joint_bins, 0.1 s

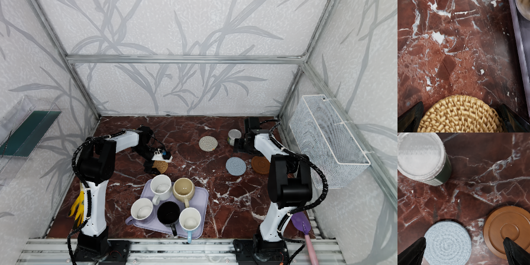R joints 3 104 73 -36 5 12, 419 -304 90, 39 -7 -92, -19 -98 0, 93. L joints -13 128 88 -51 35 93, 373 117 14, -15 -56 -81, -97 26 0, 93. Camera -124 -62 877, 64 0 -77, 0 -100 0

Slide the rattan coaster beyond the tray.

128 128 128 128 128 128 255 128 128 128 128 128 128 255
